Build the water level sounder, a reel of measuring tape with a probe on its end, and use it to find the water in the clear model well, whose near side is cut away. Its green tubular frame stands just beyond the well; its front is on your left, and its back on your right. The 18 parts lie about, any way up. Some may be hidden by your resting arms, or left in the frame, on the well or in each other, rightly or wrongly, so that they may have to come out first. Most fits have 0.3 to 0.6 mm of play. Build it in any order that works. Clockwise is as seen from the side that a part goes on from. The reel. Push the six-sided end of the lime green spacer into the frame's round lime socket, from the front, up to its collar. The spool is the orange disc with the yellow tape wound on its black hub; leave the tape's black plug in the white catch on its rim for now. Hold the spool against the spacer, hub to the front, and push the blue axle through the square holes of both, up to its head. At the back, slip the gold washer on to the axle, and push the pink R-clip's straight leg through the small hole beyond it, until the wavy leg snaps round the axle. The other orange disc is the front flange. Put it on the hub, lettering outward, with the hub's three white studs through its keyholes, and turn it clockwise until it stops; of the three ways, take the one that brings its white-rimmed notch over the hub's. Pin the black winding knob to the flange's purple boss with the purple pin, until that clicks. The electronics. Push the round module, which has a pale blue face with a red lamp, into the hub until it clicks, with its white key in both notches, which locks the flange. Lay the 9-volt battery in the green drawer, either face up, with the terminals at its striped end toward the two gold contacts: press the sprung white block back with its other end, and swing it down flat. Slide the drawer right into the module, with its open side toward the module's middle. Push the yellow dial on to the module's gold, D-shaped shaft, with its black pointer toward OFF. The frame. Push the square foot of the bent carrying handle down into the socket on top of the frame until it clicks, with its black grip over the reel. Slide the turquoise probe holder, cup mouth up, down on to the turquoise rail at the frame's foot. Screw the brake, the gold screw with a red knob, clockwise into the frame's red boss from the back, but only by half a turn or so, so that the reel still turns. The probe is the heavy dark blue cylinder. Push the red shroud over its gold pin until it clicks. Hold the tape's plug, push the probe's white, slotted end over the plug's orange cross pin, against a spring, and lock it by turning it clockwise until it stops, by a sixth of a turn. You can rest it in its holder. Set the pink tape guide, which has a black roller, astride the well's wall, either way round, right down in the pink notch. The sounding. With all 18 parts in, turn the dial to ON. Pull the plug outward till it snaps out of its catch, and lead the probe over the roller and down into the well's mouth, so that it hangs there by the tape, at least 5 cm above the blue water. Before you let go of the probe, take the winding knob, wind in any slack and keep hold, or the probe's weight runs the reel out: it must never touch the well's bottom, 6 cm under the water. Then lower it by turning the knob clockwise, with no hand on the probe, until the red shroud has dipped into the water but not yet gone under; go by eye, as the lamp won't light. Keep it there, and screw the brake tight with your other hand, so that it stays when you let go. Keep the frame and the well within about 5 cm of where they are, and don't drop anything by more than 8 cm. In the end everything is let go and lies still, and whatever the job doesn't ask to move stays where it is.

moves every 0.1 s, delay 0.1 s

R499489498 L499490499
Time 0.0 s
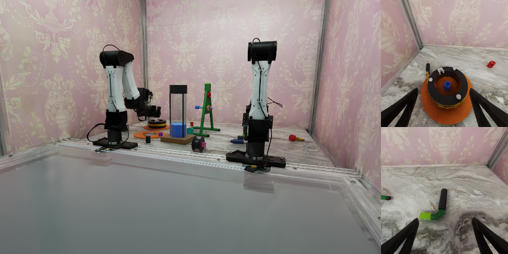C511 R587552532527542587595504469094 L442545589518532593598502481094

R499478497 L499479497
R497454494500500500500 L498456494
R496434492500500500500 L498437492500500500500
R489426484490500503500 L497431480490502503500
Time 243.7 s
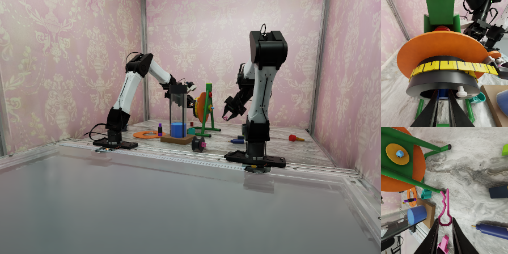C511 R539544515452570553572566477023 L510532561585536462458502409016

R441465495518494557490
R441451506520492557490
R448437534524495549490
R454433552525499544490
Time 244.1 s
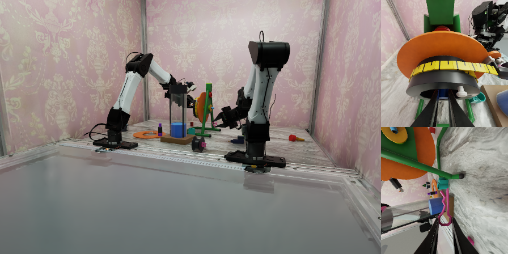C511 R526547510428540556534591479023 L510532561585536462458502409016

R469438559523500536490
R483441563522501529490
R496442564522501522490
R505442556522500514490
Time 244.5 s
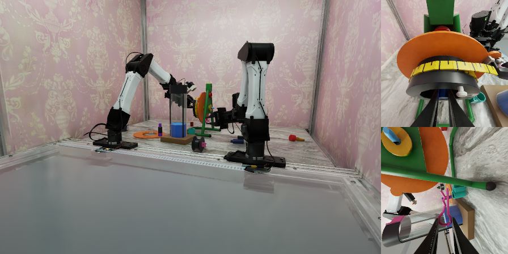C511 R519545524422519559510598481023 L510532561585536462458502409016

R508450537519499508490
R508465528514498505490
R503479517509498503490
R500483509507498502490
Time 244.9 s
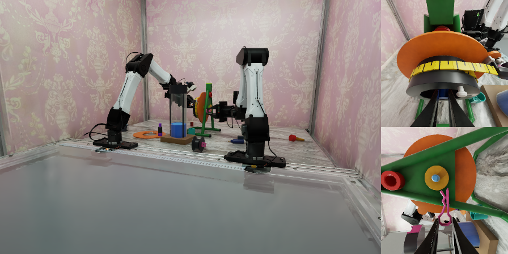C511 R521536537422505562501600493023 L510532561585536462458502409016

R498482504507498501490
R498481503507498501490
R498481503507498501490
R498481504507498501490
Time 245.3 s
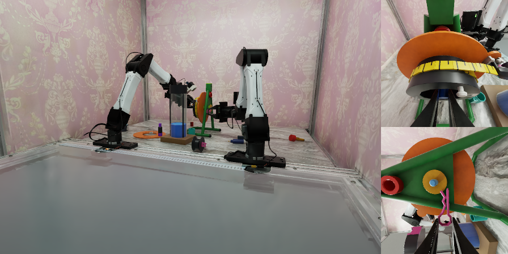C511 R522536538421505561500600493023 L510532561585536462458502409016

R498482503507499500490
R498484502507499500490
R498488500505499500490
R499491500504499500490
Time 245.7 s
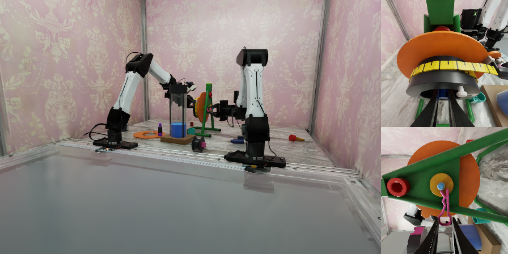C511 R522534539421502562500600496023 L510532561585536462458502409016

R499492500503499500490
R499494499
R498495499
R498496499
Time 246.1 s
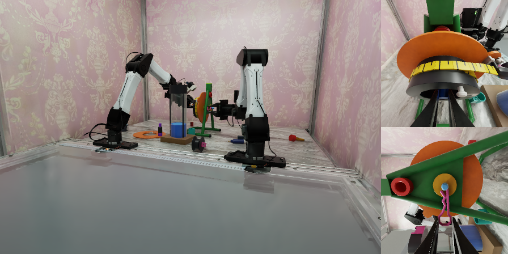C511 R522533540421501562499600497023 L510532561585536462458502409016

R499496499
R499496499
R499496500
R499497500
R499497500
hold
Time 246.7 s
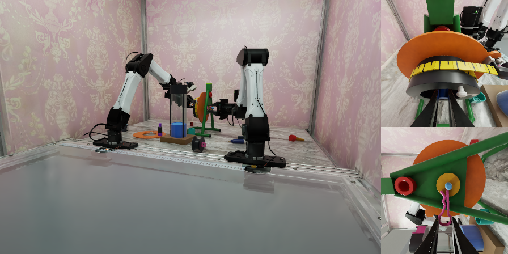C511 R522531539421500561499600499023 L510532561585536462458502409016

R499504500
R499506500
R499506500
R500506500
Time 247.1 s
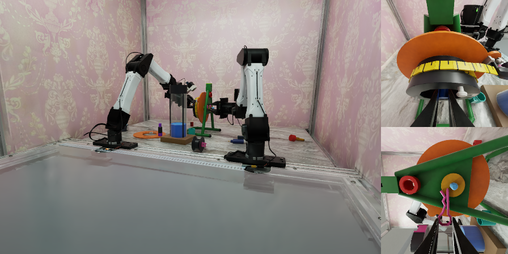C511 R522530539421499561500600501023 L510532561585536462458502409016

R500506500
R498508499497501500490
R497509497496501501490
R496511496495502501490
R495512495494502501490
R495512495494502501490
R496512495493501501490
R496512495493500501490
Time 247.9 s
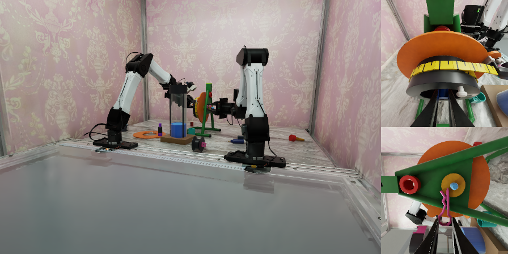C511 R522530540422499563499600502023 L510532561585536462458502409016

R496512495493500501490
R496512494493500501490
R497512494493500501490
R497512494493499501490
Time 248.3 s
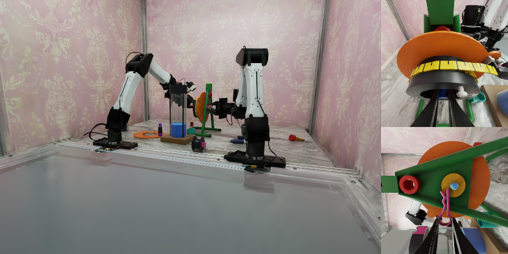C511 R521530540423499564499600502023 L510532561585536462458502409016

R498511495494499501490
R498509496495499501490
R499507498495499501490
R499506499496499500490
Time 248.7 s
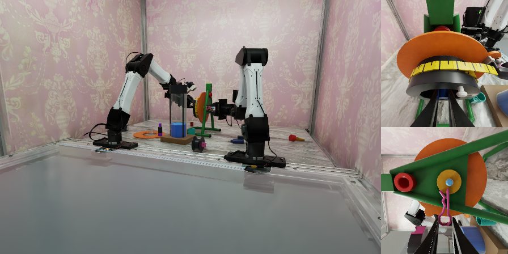C511 R521532538423500564499600499023 L510532561585536462458502409016

R500505499497499500490
R500504499
hold
hold
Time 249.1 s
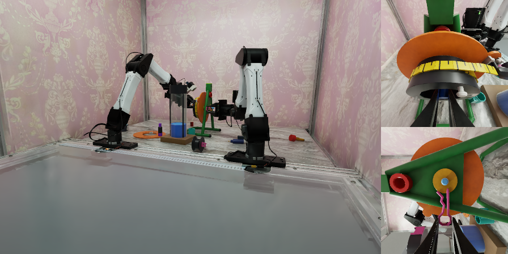C511 R521533538423501563499600497023 L510532561585536462458502409016

hold
R500502500499497500490
R501502500499495500490
R502502500499493501490
R503502503500493501490
R507498509502496501490
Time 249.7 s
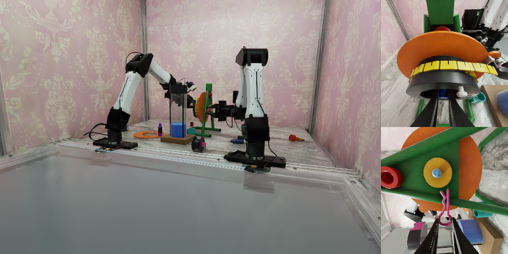C511 R519535536417503556498600492023 L510532561585536462458502409016

R509495511504498500490
R509493511505500500490
R509493511506503500490
R509493512506505500490
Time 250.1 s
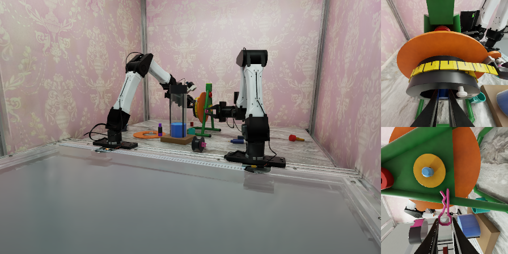C511 R519536535413504550498599489023 L510532561585536462458502409016

R509493512506505500490
R510493512507506499490
R508492511507505499490
R506492509506505499490
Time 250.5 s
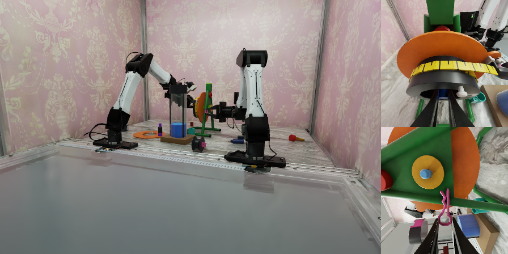C511 R519536536413504550498599489023 L510532561585536462458502409016

R505493508505504499490
R505496505504503499490
R504498503502503500490
R503500502
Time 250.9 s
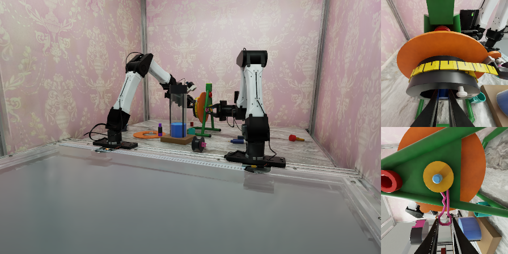C511 R520534537414502551498600493023 L510532561585536462458502409016

hold
R500503500
R500502499
R500502499
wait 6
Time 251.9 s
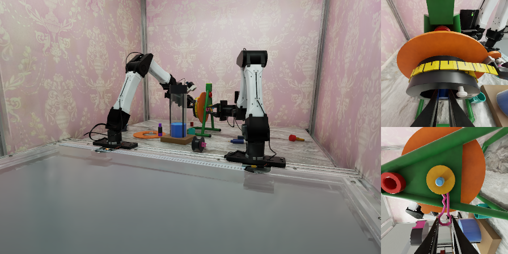C511 R521534538415501553498600494023 L510532561585536462458502409016

hold
hold
R500500499500502500490
R501499499501504499490
R501498499502506499490
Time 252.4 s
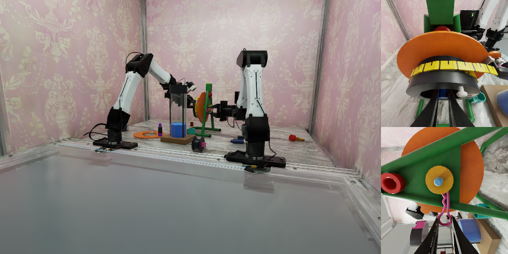C511 R521535538416502554498600494023 L510532561585536462458502409016

R502494500503507499490
R501491501504505499490
R500488501506503499490
R499487501506501499490
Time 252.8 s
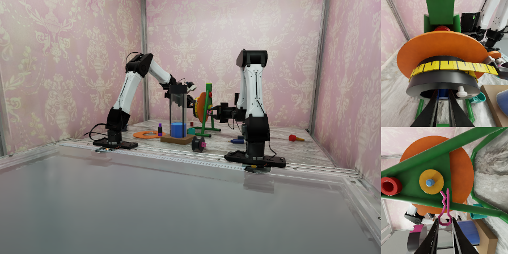C511 R522537538420503560497600491023 L510532561585536462458502409016

R498488499506500499490
R498488499505499498490
R498490498505499499490
R499493499503499499490
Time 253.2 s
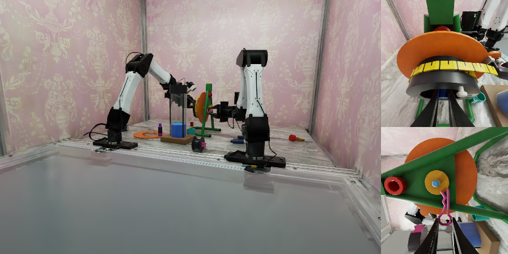C511 R522534538420502561498600494023 L510532561585536462458502409016

hold
hold
hold
hold
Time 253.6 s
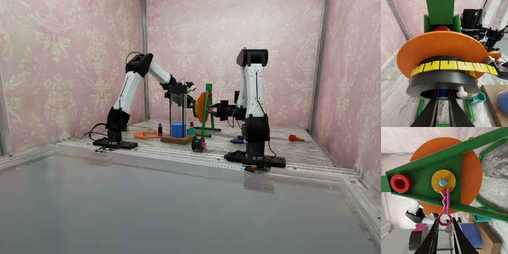C511 R522533538420501561498600497023 L510532561585536462458502409016

R499500500500500501490
R499500501
hold
hold
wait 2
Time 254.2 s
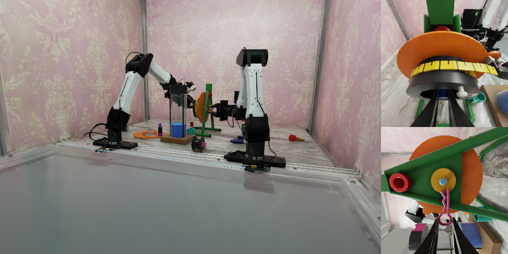C511 R522533538420501560498600497023 L510532561585536462458502409016

hold
hold
R500502501
R500502501
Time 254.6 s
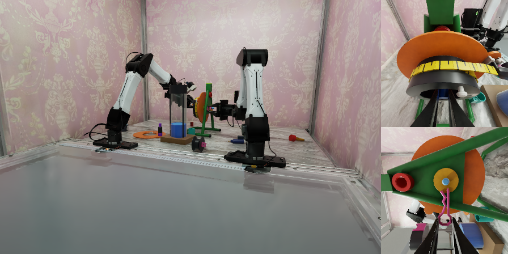C511 R522532538420500560498600498023 L510532561585536462458502409016

R500502501
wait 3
R501500502
R501500503500501500490
R502499504
R502499504500502500490
R503499505
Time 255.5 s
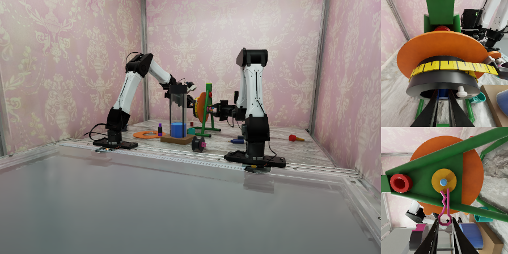C511 R522533538420500560498600497023 L510532561585536462458502409016

R504499505
R505499506499502500490
R506500506
R505502505
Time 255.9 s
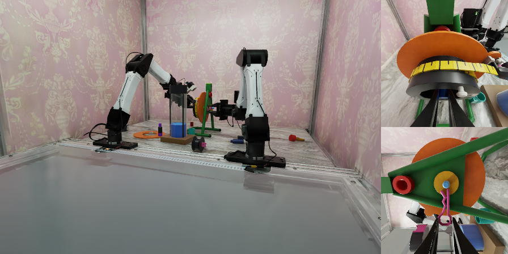C511 R522532539421499561498600498023 L510532561585536462458502409016

R503502504
R503502503
R503502503
R503502502
R503502502
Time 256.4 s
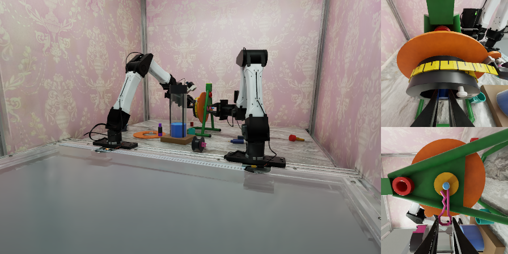C511 R522532539421499561498600498023 L510532561585536462458502409016

R503501502
R503501502
R502500502
hold
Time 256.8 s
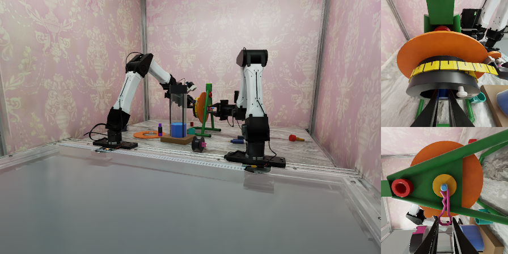C511 R523533540421500561497600496023 L510532561585536462458502409016

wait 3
R500502500
R499506500499500500490
R499506500
R498504497
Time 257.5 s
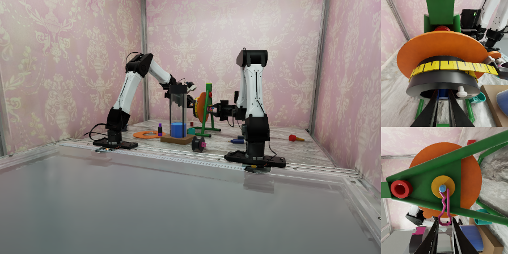C511 R523534540421501562497600496023 L510532561585536462458502409016

R496502495499499500490
R497502495
R498502495499501500490
R498502494
R498502494
R499502494
R499501495
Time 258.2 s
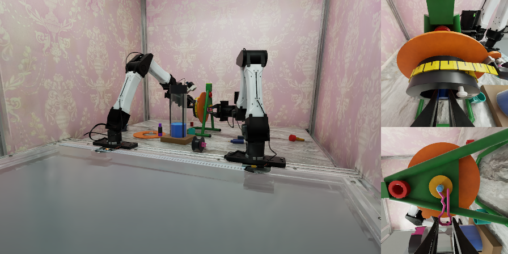C511 R523534540421501562497600495023 L510532561585536462458502409016

R499500495
R498500495
R498499495
R498499495
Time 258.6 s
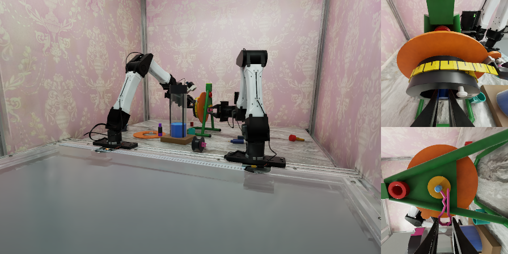C511 R523535540422502563497600494023 L510532561585536462458502409016

R498497496
R498496497
R499496499
R499497499
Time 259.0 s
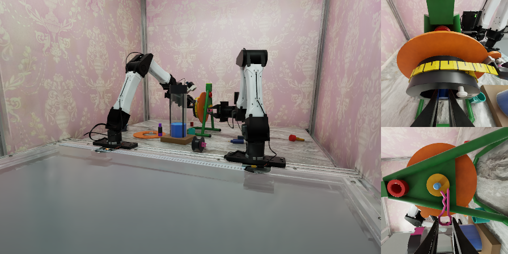C511 R523535539422502563497600494023 L510532561585536462458502409016

hold
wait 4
R499498498502498500490
R498495497503496500490
R497493496505496500490
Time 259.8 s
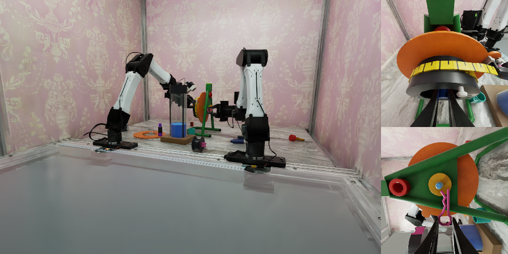C511 R523534539422501563497600494023 L510532561585536462458502409016

R497491496506495500490
R498491497505496500490
R499494499504498500490
R500495500
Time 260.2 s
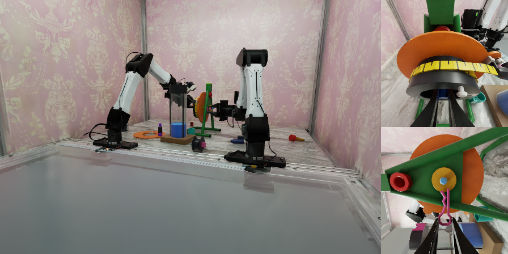C511 R522533538420500560498600497023 L510532561585536462458502409016

R501496501
R501496501
R501497501
R500497501
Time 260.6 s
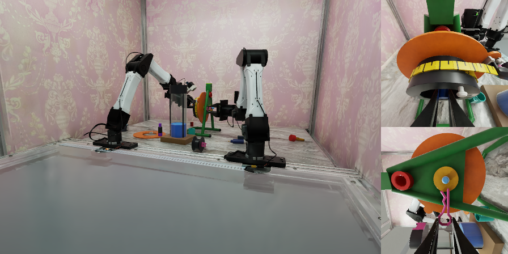C511 R521532537420499559498600499023 L510532561585536462458502409016

R500498501
hold
hold
hold
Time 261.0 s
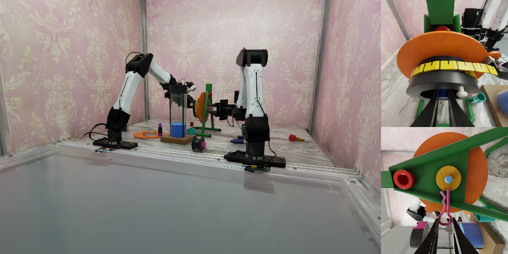C511 R521532537419498559498600500023 L510532561585536462458502409016

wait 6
R501503503498501500490
R502504505498502499490
R501504505497502499490
R501505503497502499490
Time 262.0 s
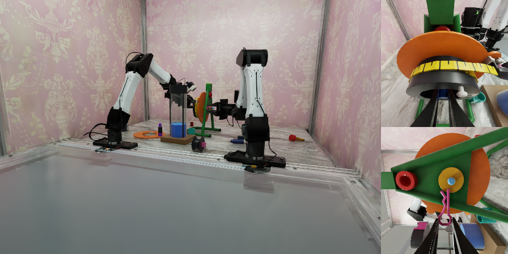C511 R521531538419498559498600501023 L510532561585536462458502409016

R501505502497502499490
R501504502
R502503501
R502502501
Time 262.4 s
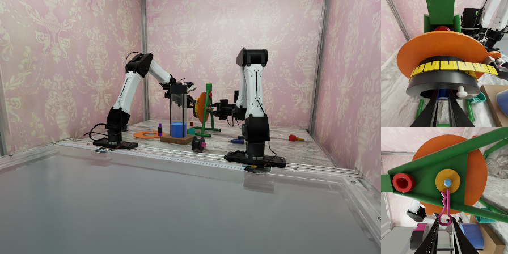C511 R522532538420499560498600498023 L510532561585536462458502409016

R501501501
hold
hold
R500498499
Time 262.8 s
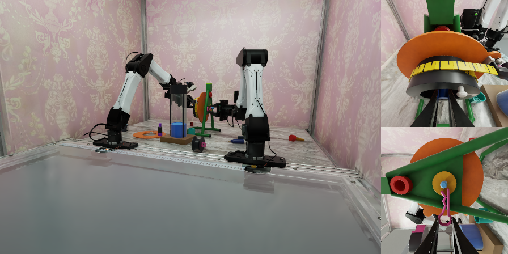C511 R522533539421500561498600497023 L510532561585536462458502409016

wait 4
R499500498
R498499498501500500490
R498499498
R498500498
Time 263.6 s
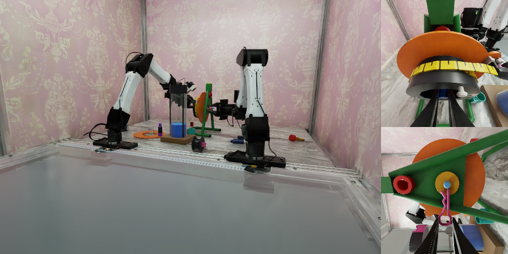C511 R522532539421500561498600498023 L510532561585536462458502409016

hold
hold
hold
hold
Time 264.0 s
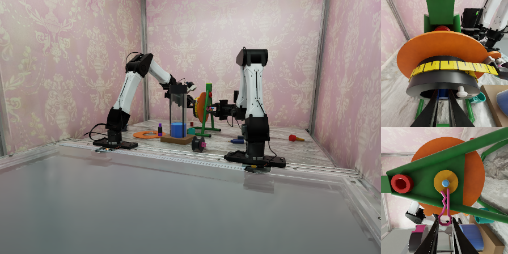C511 R522533539421500561498600498023 L510532561585536462458502409016

R500498500
hold
hold
hold
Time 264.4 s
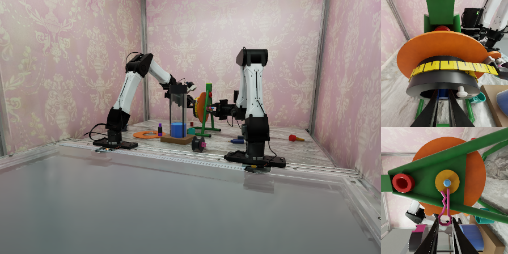C511 R521532539421500561499600499023 L510532561585536462458502409016

hold
hold
R501500500
R502500501500499500490
R502500501
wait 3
R501501501
R502502502499499500490
R503502504
R503502506
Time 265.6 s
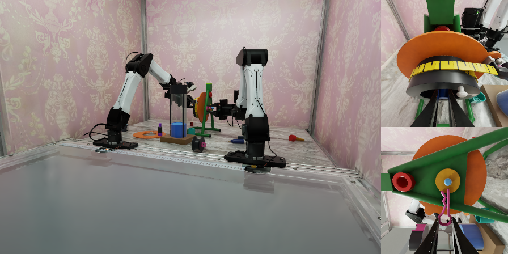C511 R521532538420499560499600499023 L510532561585536462458502409016

R503503506
R503504506
R503506505
R502507504
